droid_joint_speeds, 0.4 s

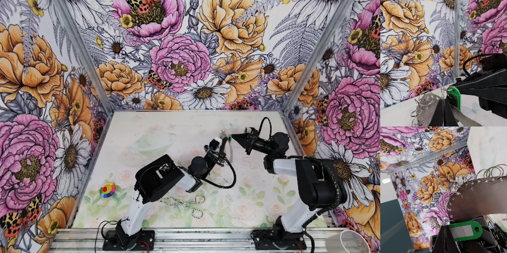R joints 1 98 39 67 -66 118, 367 -141 222, 37 93 5, -30 17 -94, 1. L joints -52 123 55 85 -12 4, 356 -101 209, 74 -61 29, -64 -77 -1, 2. Camera -138 58 886, 65 0 -76, 0 -100 0

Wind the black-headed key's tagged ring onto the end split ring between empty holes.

[-0.01, 0.07, -0.01, 0.08, -0.01, 0.00, 1.00, 0.00, 0.01, 0.00, 0.01, 0.00, 0.00, 1.00]
